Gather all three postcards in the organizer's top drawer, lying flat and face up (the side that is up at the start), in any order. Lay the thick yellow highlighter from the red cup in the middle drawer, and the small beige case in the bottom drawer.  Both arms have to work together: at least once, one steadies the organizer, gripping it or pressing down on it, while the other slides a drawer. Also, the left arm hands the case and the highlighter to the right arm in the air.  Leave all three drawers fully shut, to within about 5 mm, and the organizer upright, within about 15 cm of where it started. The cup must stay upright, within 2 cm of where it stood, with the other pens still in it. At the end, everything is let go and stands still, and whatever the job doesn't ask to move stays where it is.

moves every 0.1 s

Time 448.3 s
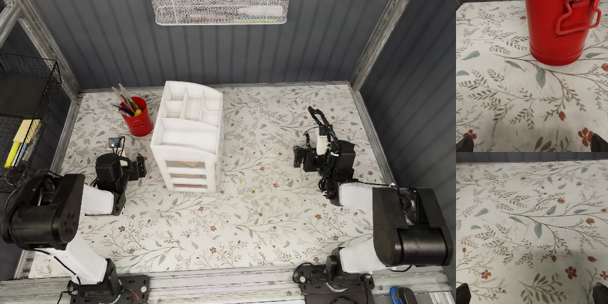C559 R568695372487549586599508511096 L414706369484549586599508513097

R493501500499499505500 L502489510499501499494
R485503500497497509500 L504477519498501499494
R484503500497497510500 L504472522
R479504501496495513488 L504462521499501498484
R474502502496494515488 L505464513496501497484
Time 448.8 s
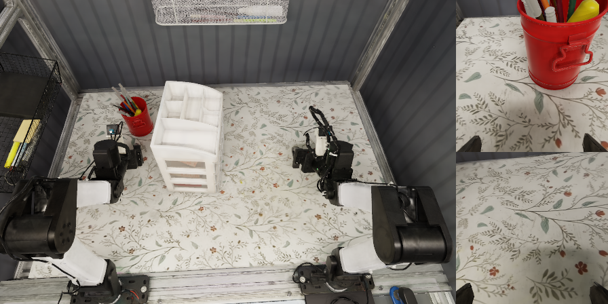C559 R567697371484551585598515510091 L414698375485549586599508513085

R471500503496493517493 L506463511494502497492
R476496504498494514500 L505472507495501497500
R476494504498494514489 L505472502495501497487
R474494504497494515489 L505472497494501497487
R470494504497493517494 L505461498495502497493
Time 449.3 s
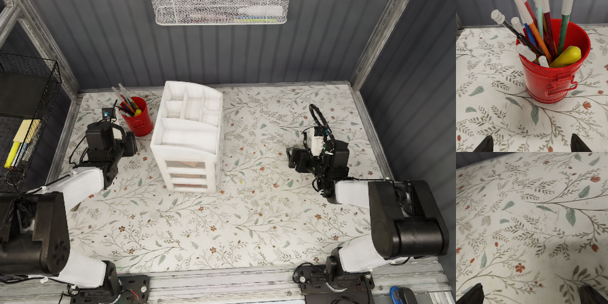C559 R558698371470552580594532514075 L415685378488554583599506511064

R476494503498494514500 L504463500499501497500
R476494502497494514488 L504462497499501497487
R475492503497494515488 L504466492497501497487
R471491504497493517494 L504459491497501497493
R476492503498494514500 L503463494
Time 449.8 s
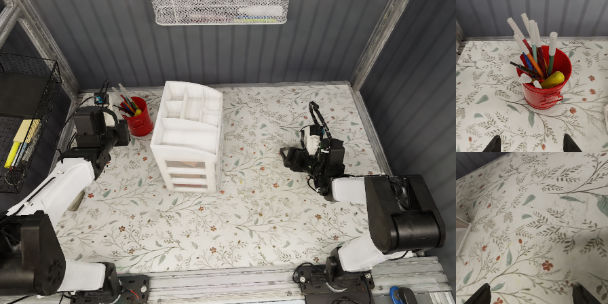C559 R552699370460551576587546515063 L417672378490555583600504509052

R476491503497494514489 L505462491500501498490
R474488504498493515489 L507464487498501498490
R471487504497493516494 L509458485498501497494
R476489503498494513500 L508462489
R476488503498494514488 L512463486500501497500
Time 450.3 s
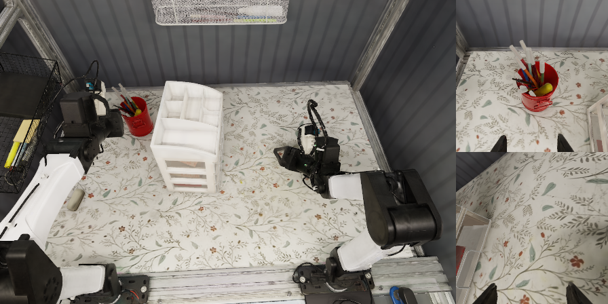C559 R544699369448550570578561514050 L419656375493555584600502507042

R475487504498493515488 L517468483498502497500
R471486504497492516494 L522464481498503497500
R476486504499493513500 L515468485
R476485503499493514489 L519473484499501498500
R475485503498493515489 L525480482497501498500
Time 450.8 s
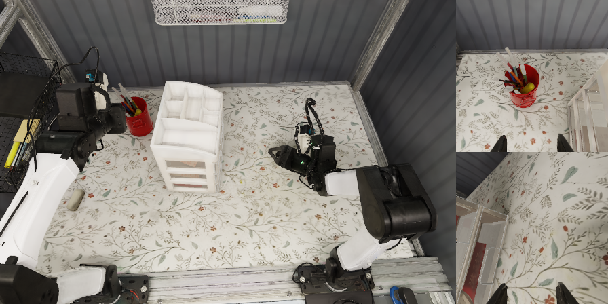C559 R538699369439547564569572513037 L426646370498556583600500503042

R472485503497492516494 L535480481497502498500
R476485504499493513500 L523482485
R477484503499493513500 L521487486499498500500
R476484502498493514500 L523493485499498500500
R473484502497492515500 L532494484498499500500
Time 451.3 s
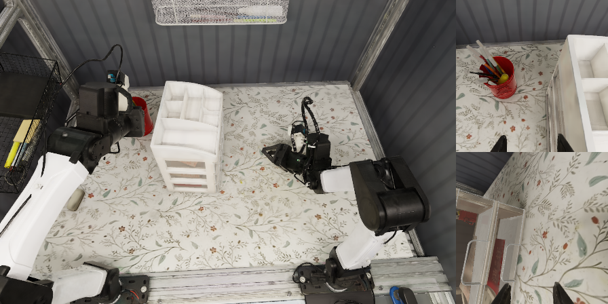C559 R531697369429541557556583509031 L442644364505560580600499495042

R477485502498493512500 L523493488
R475484502497492514500 L521494490500497500500
R472483501495490517500 L523498491500497501500
R474485502496491515500 L521499492
R471485500494489517500 L512498497
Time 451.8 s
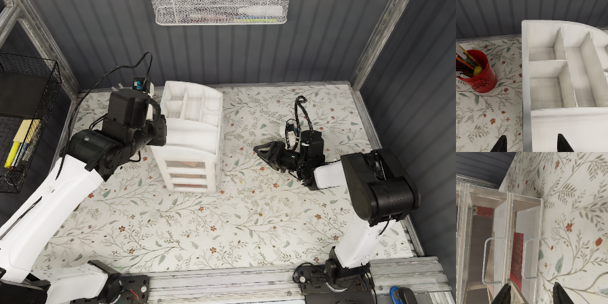C559 R523696368420535549542591504031 L455645359509562578599499489042

R469483499493488519500 L498495502501495500500
R465482498491487520500 L493493504501495500500
R465483497490487519500 L494492503501496500500
R472483497493489516500 L494493503502496500500
R476484498497491511500 L494494503502496500500
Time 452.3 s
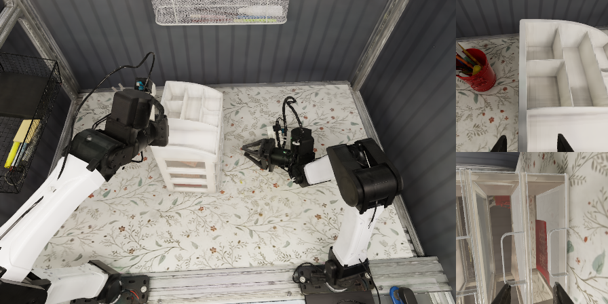C559 R513694368410525536525597494031 L456644359508562578600499491042

R480487499500494508500 L495495503501497500500
R481488500502495506500 L496495502
R483490501502496504500 L498497502
R485491502502496503500
R485491502503497503500 L500502500
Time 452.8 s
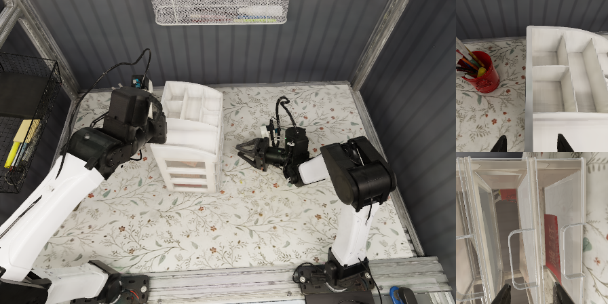C559 R508692367408521532519598491031 L454643360506561579600499494042

R486493502502497503500
R487495502502498502500
R490495504503499502500
R493494504503499502500
R495494504504499502500
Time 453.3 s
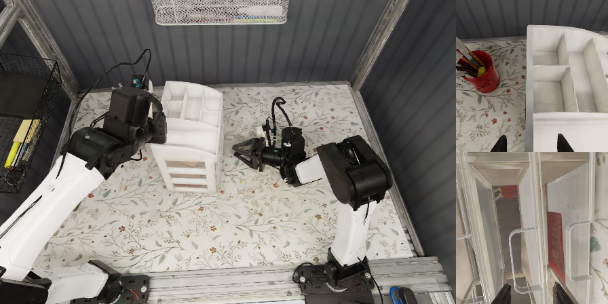C559 R505693367407520530518598490031 L454643360506562579600499494042

R496494504503499501500
R496494504504499501500
R496494504504499501500
R496496502503499501500
R497498501
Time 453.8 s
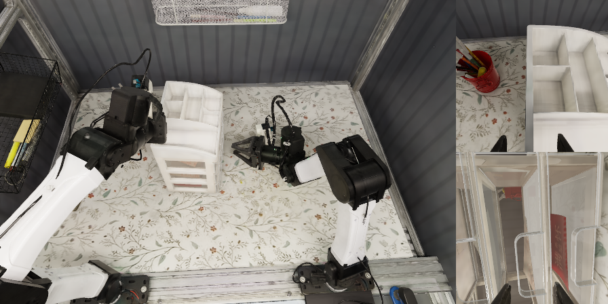C559 R504691368407519531517598493031 L454643360506562579600499494042

R498499500
hold
hold
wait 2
L501507503498500500500
L500512506497500501500
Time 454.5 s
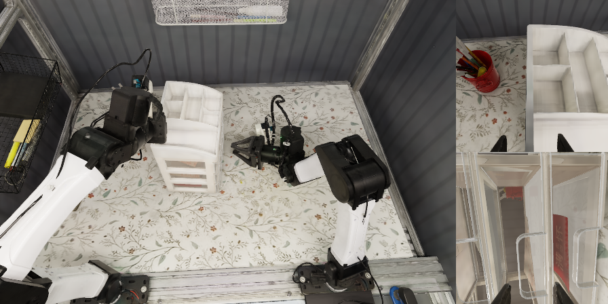C559 R504691368407518531517598494031 L454644360505562578600499494042

L500517509496500501500
L501518510495501500500
R493499497 L501518511496501500500
R487498495 L502517511496501500500
R482497495 L503510508
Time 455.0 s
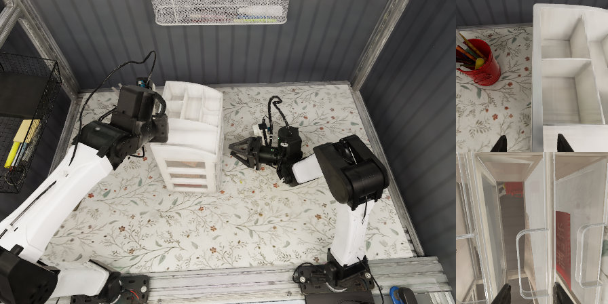C559 R501691366406518529517598494031 L453652364503568573600500496042

R482497498 L504504505
R483497503 L504498503502502499460
R485498506500504500500 L503496502502502499460
R491500507500504500500 L503496502502502499481
R497501506499504500500 L500497503502500500492
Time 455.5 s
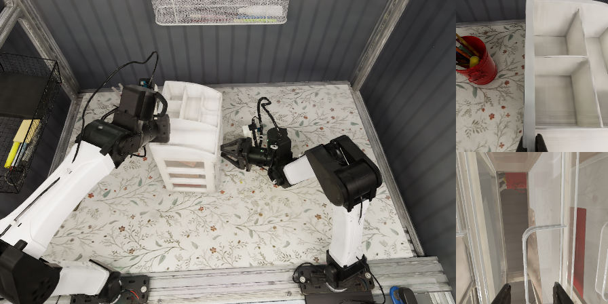C559 R494690365406518528517598494031 L454653364505569572600499494009

R500499506499503500476 L500497502502500500492
R498497505500503500476 L500497502502500500492
R498497504500502500482 L500497502
R500500502499502499495 L500497502
R501501502 L500497502
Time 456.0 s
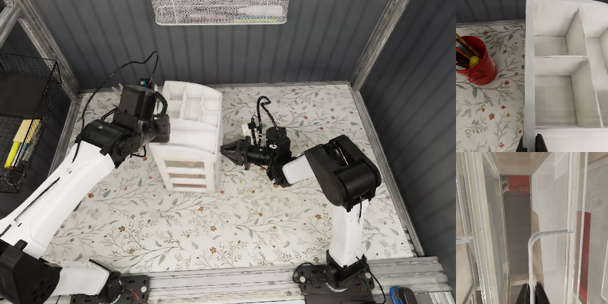C559 R493689366406517529517599495003 L454653364505569572600499494009

R501501502 L500497502
R501501502 L500497502
R501501502 L500497502
R501501502 L500497502
R508500498499500499498 L500497502
R516499494499498499498 L500497502
R529500492499497499498 L500497502
R541501490498497499498 L500497502
R548502488498497499498 L499497501
R549502487498497499498 L499497501
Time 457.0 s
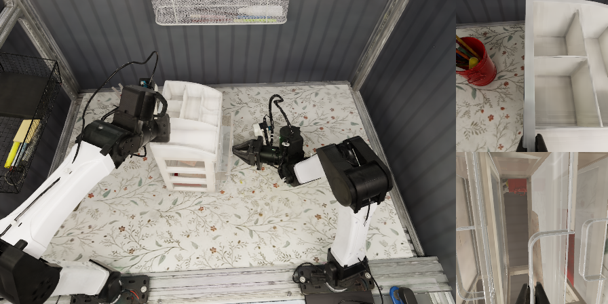C559 R503689366406518529517598496003 L454653364506569572600498494009

R549503487497497499499 L499498501
R548504486497497500498 L499497501
R548502490497500500498 L499497501
R547499494498502500498 L499497500
R534499495498502500498 L500497500
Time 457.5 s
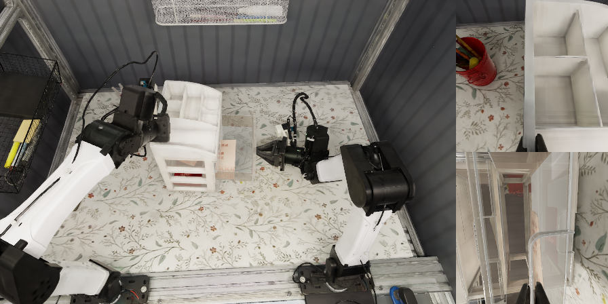C559 R522689365406518528517598496003 L454653364505569572600498494009

R520498496 L500497500
R510498497 L500498500
R507498498498502500522 L499498500501500501526
R506498498498502500522 L500498500501500501526
R506498498498502501516 L500499499500500499520
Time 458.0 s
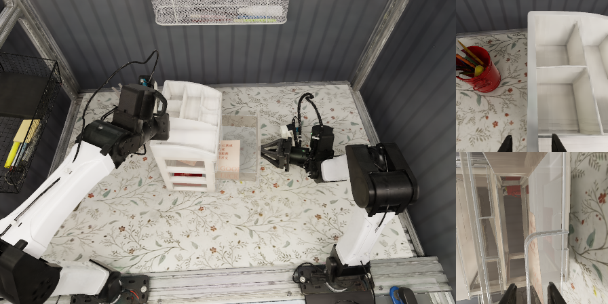C559 R525690365406519529518598494023 L453651366503566575600502494033

R505496497 L502504494496500498500
R504496497 L502507493495500497500
R502497497 L502507493495500497500
R500498497 L502508493495500498500
R499500498 L502507494496501498500
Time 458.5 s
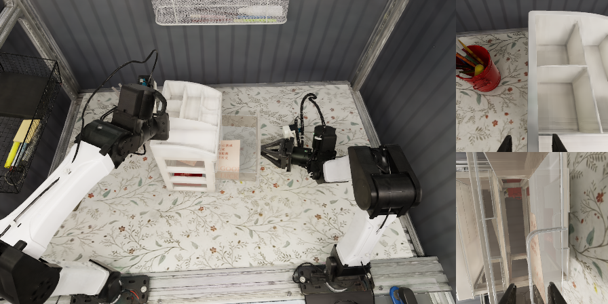C559 R526689364407519530517598492023 L453651366504567575600501494034

R514498498501500499500 L501494490500501498500
R528495499502500498500 L500481485504500498500
R525485504501502490509 L489468489507498498500
R512475509500502484509 L478462496508495499500
R496473508499501480513 L468474511504491500500
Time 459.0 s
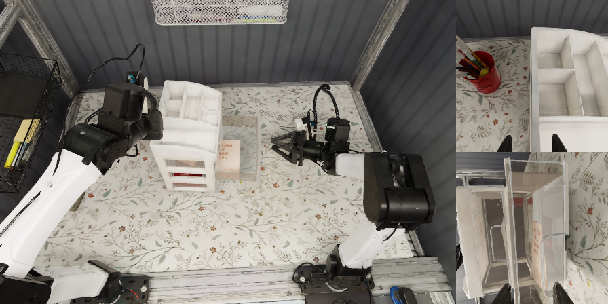C559 R535681368410525536525597495033 L451641362506561579600496496034

R492483504496501479509 L462490522500489501500
R493499499492502479505 L463505525496489502500
R493505497490502479508 L469522527493491502500
R493501496491502479508 L473531527492492501500
R492494496493501479500 L475532527492493501500
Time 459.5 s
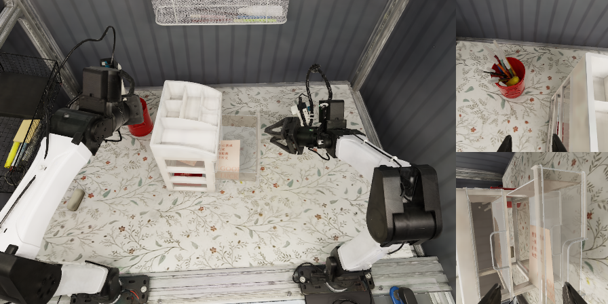C559 R531675370418545535546589492047 L436642370493564576599496512034

R491492496495500479508 L477533529493493500500
R491493495495499479508 L480533530495493500500
R491495494494499479500 L481532530496493500500
R490497493494499479500 L485534531497492499500
R488499493494498478500 L488536532497492499500
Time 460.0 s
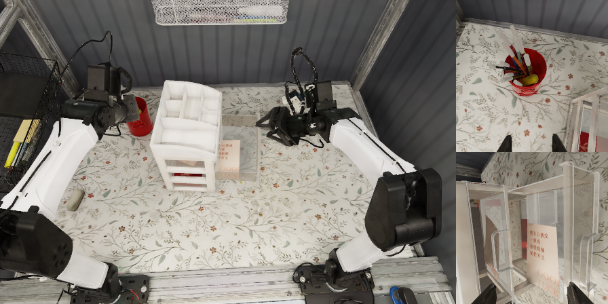C559 R526668369428561534562578492054 L428654378486571569598498521034

R488503493493498478500 L491536532497492500500
R484508493492498476500 L498537530498491500500
R482514493491498474500 L502535527499491501500
R487517493491498478500 L502526521501492502500
R489521493492498479500 L501514515502494502500
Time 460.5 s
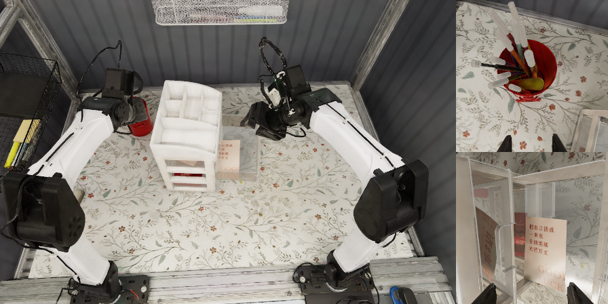C559 R516665367444578528580560494054 L427669386482576562595498530034

R491523493492499480500 L500504511503497502500
R490522495493499480500 L498501509503498502500
R489519494494499483500 L498502508502498502500
R494517495495500486500 L498503507501498502500
R498517496495501488500 L498503507501498502500
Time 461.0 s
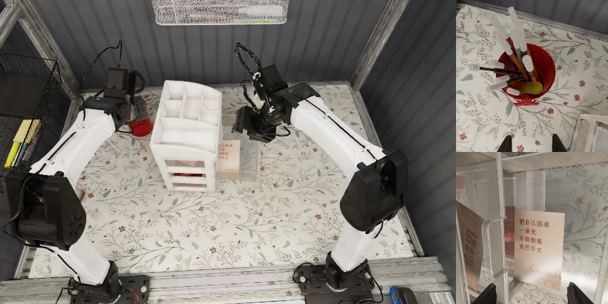C559 R511669365457587524589546495054 L427668388480575564595498532034

R497516497495500489500 L499505506
R495515498495500489500 L499506503
R494515497496499490500 L500504501
R495515496496500490500
R497514496496500491500
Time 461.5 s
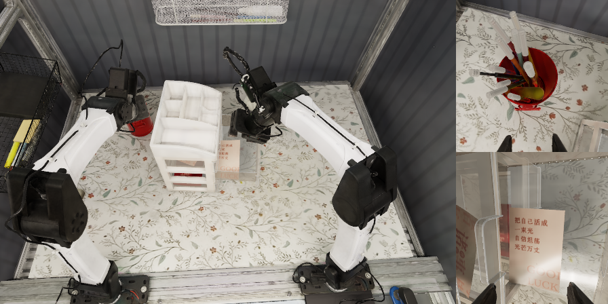C559 R509671365463590522592539495054 L427669389478574564594499533034

R498512498496500493500 L501502499
R500510499497500494500 L500502499
R501510499497500495500 L500502499
R501509499497500495500 L500502499
R500509499497500495500 L500502499
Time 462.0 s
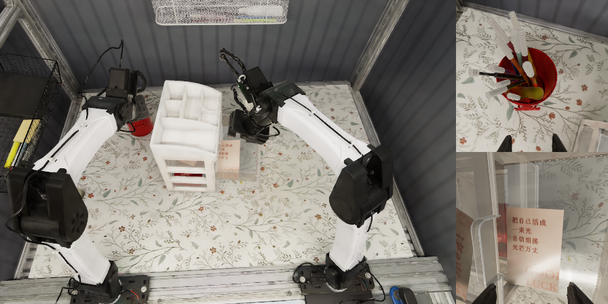C559 R508672365466592521593536495054 L427669389479574564594499533034

R500508498497500496500 L500502499
R500506498498500497500 L500502499
R501502498 L500502499
L500502499
hold
